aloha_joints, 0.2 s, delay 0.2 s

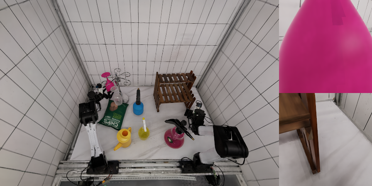R joints -5 88 24 39 16 5, 378 -382 96, 84 -35 -41, -37 -93 4, 93. L joints 16 143 85 64 57 -13, 593 334 129, 76 -65 6, -65 -75 15, 93. Camera -117 84 894, 65 -2 -76, -1 -100 2
[0.285, 2.497, 1.487, 1.116, 0.991, -0.234, 1.00, -0.095, 1.544, 0.416, 0.689, 0.279, 0.091, 1.00]

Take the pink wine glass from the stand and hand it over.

[0.275, 2.499, 1.488, 1.093, 0.967, -0.218, 1.00, -0.095, 1.544, 0.416, 0.689, 0.279, 0.091, 1.00]
